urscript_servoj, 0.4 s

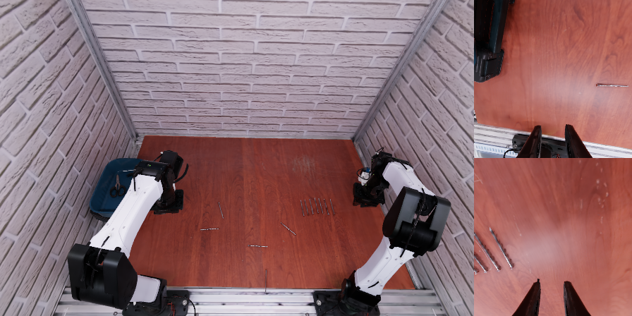R joints -21 108 83 -65 -1 -6, 327 -432 76, -1 1 -100, -27 -96 0, 22. L joints -10 81 73 -79 -7 -15, 248 281 164, 7 10 -99, 10 -99 -10, 23. Camera -106 74 887, 63 -2 -78, 0 -100 3
servoj([-0.3752, 1.8883, 1.4454, -1.1285, -0.0099, -0.1033]) # right
rq_move(192) # right
servoj([-0.1678, 1.4165, 1.2782, -1.3720, -0.1153, -0.2696]) # left
rq_move(189) # left

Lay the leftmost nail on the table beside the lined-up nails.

servoj([-0.3286, 1.4772, 1.3295, -1.3989, -0.0929, -0.0431]) # left
rq_move(192) # left
